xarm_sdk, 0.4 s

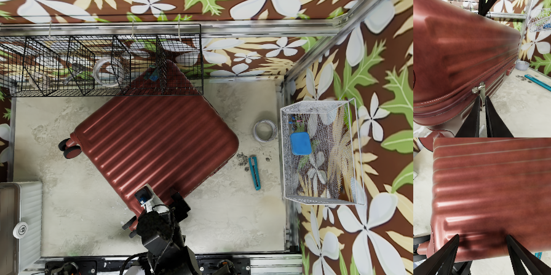R 320 -104 259, 48 31 -82, 53 -85 0, 76. L 235 -121 118, 99 -15 -4, -15 -99 -1, 7. Camera 449 -241 933, 7 0 -100, -2 -100 0
right.set_servo_cartesian([319.9, -104.0, 259.1, -179.7, -35.0, 32.1])
right.set_gripper_position(714)
left.set_servo_cartesian([234.7, -120.9, 117.6, -165.9, -87.4, -22.9])
left.set_gripper_position(66)

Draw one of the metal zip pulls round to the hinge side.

right.set_servo_cartesian([312.6, -112.5, 252.2, -179.5, -32.0, 31.0])
right.set_gripper_position(710)
left.set_servo_cartesian([213.4, -85.9, 117.7, -139.3, -87.7, -53.7])
left.set_gripper_position(0)
